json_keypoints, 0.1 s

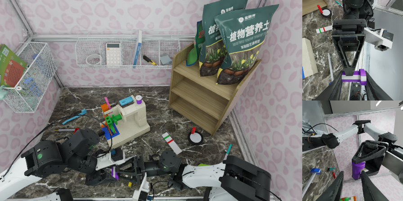R 81 65 228, -15 98 9, 17 -7 98, 40. L 74 82 243, -3 -61 -79, -98 -14 14, 43. Camera -122 -55 879, 64 0 -77, -1 -100 -1
{"right": {"points": [98.7, -53.4, 217.2, 76.2, 66.9, 198.8, 86.3, 62.7, 258.2]}, "left": {"points": [77.7, 156.0, 338.1, 43.2, 78.1, 247.9, 104.9, 86.8, 238.8]}}

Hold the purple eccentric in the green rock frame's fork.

{"right": {"points": [98.8, -45.7, 224.4, 77.8, 75.2, 209.5, 86.9, 69.3, 268.0]}, "left": {"points": [77.7, 155.8, 338.0, 64.2, 81.0, 244.7, 83.8, 83.7, 241.8]}}
